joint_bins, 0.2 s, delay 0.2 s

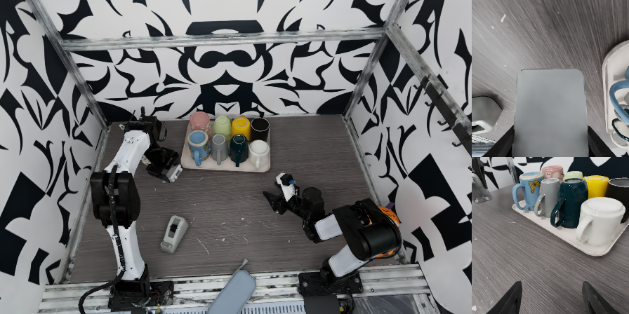R joints 16 90 13 60 -25 -5, 315 -145 84, 72 63 -28, 64 -76 -5, 61. L joints -5 118 104 -75 16 -64, 390 221 108, -4 -28 -96, 87 -48 10, 65. Camera -161 16 983, 57 -3 -82, -6 -100 0

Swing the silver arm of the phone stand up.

133 138 132 142 117 130 165 126 129 128 123 146 124 145
